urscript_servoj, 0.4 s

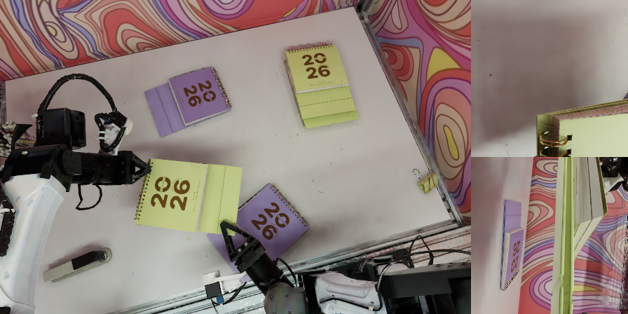R joints 83 97 22 66 56 -86, 185 9 129, 90 43 -9, 5 10 99, 33. L joints -9 104 86 -62 31 5, 356 160 137, 6 -54 -84, -29 -81 51, 15. Camera 142 4 790, 28 -7 -96, -25 -97 0
servoj([1.4399, 1.6947, 0.3795, 1.1463, 0.9715, -1.5002]) # right
rq_move(169) # right
servoj([-0.1635, 1.8183, 1.4986, -1.0802, 0.5391, 0.0866]) # left
rq_move(216) # left

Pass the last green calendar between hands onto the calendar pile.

servoj([1.4354, 1.7055, 0.3975, 1.1856, 0.9630, -1.5042]) # right
rq_move(228) # right
servoj([-0.1636, 1.8235, 1.5001, -1.0812, 0.5334, 0.0871]) # left
rq_move(255) # left
